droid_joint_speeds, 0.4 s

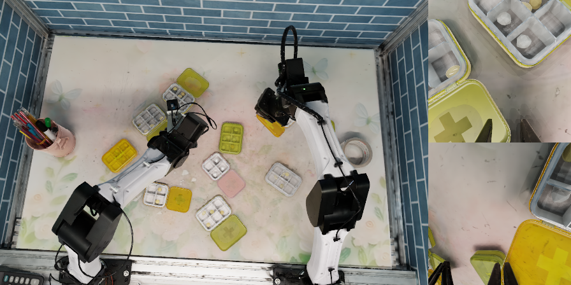R joints 11 133 117 -61 -20 40, 482 -153 69, 12 38 -91, -43 -81 -40, 3. L joints -34 121 79 -25 -23 -41, 425 95 18, 53 12 -84, 20 -98 -1, 26. Camera 174 -27 948, 23 1 -97, 5 -100 0

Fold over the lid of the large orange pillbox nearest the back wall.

[-0.21, -0.07, -0.17, 0.14, -0.37, 0.36, 1.00, 0.00, 0.00, 0.00, 0.00, 0.00, 0.00, 0.71]
